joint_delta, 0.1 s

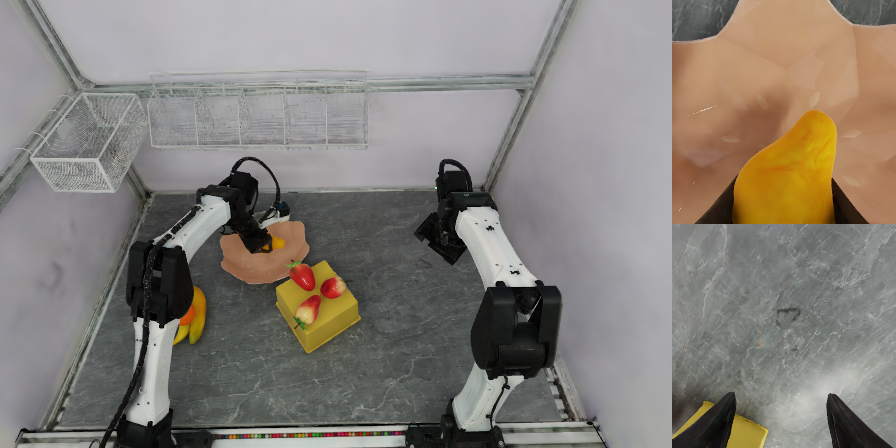R joints 0 101 90 -60 0 43, 399 -307 165, 31 0 -95, -65 -73 -21, 66. L joints -15 135 119 -59 11 43, 494 138 70, 20 -25 -95, -86 -51 -4, 50. Camera -116 -58 892, 63 -1 -77, -2 -100 -1

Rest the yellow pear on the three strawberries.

R500500500500500500501 L502485499481501502495
